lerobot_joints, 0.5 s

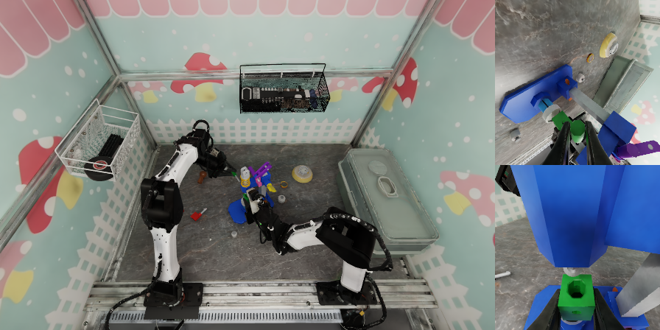R joints 56 107 41 51 29 6, 325 37 112, 87 44 -23, 46 -89 5, 30. L joints -10 122 110 -66 48 -35, 426 107 166, 3 -76 -65, 33 -61 72, 13. Camera -115 47 883, 63 -1 -78, -1 -100 0
{"right_j1.pos": 56.3, "right_j2.pos": 107.2, "right_j3.pos": 40.6, "right_j4.pos": 50.7, "right_j5.pos": 29.0, "right_j6.pos": 5.9, "right_grip.pos": 32, "left_j1.pos": -10.1, "left_j2.pos": 121.8, "left_j3.pos": 109.8, "left_j4.pos": -65.6, "left_j5.pos": 47.9, "left_j6.pos": -35.0, "left_grip.pos": 14}

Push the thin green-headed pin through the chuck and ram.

{"right_j1.pos": 55.8, "right_j2.pos": 108.5, "right_j3.pos": 42.0, "right_j4.pos": 53.3, "right_j5.pos": 27.5, "right_j6.pos": 5.6, "right_grip.pos": 19, "left_j1.pos": -10.3, "left_j2.pos": 122.1, "left_j3.pos": 109.4, "left_j4.pos": -64.2, "left_j5.pos": 48.3, "left_j6.pos": -35.1, "left_grip.pos": 0}
